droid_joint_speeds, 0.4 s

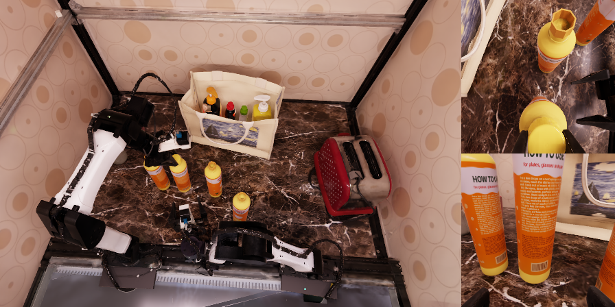R joints 93 136 58 81 72 -2, 178 132 82, 96 26 0, 26 -96 0, 86. L joints -15 86 92 -82 28 64, 264 159 256, 8 -51 -86, -99 -15 -1, 30. Camera -119 -42 977, 50 3 -87, 6 -100 0

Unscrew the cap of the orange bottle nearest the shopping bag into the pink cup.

[-0.05, 0.01, 0.03, -0.03, -0.08, 0.01, 0.09, 0.00, -0.04, -0.23, 0.12, 0.01, 0.02, 1.00]
